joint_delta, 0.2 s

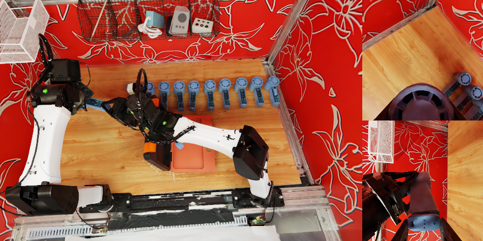R joints 63 114 96 5 -2 82, 275 246 280, 42 87 -24, 4 -28 -96, 39. L joints 1 78 86 -65 -21 -47, 324 366 270, 50 35 -79, 76 -62 20, 58. Camera -103 5 888, 47 -1 -88, -3 -100 0

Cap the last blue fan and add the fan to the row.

R505483464516516505493 L482499498476562494459
